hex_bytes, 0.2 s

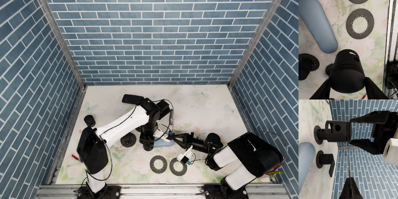R 122 737 358, -95 0 32, 0 -100 -1, 2. L -6 721 339, -2 100 -5, -20 -5 -98, 56. Camera 889, 0 77 64, 100 0 0

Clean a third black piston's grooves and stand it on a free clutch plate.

82B80C82F7F5A457ECFFF88190B7F2807809CF7D5B
